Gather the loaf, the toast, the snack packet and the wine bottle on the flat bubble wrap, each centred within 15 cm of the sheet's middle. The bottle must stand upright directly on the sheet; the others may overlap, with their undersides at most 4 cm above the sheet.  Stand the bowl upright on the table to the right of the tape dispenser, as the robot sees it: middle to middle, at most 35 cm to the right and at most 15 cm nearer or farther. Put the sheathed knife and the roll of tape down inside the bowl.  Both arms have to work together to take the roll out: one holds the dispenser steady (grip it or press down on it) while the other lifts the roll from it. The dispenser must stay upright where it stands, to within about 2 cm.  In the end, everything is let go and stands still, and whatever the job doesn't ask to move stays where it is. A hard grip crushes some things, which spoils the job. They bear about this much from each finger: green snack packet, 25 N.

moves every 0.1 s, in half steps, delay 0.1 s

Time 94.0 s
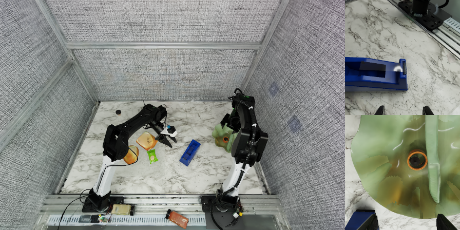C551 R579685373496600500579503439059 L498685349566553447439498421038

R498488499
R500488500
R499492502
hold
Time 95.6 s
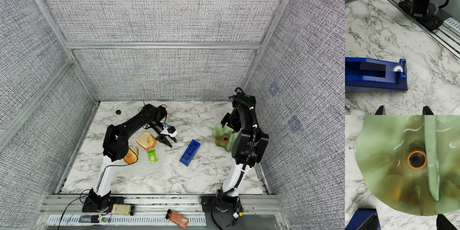C551 R579683373497600502579504439059 L498685349566553447439498421038

done
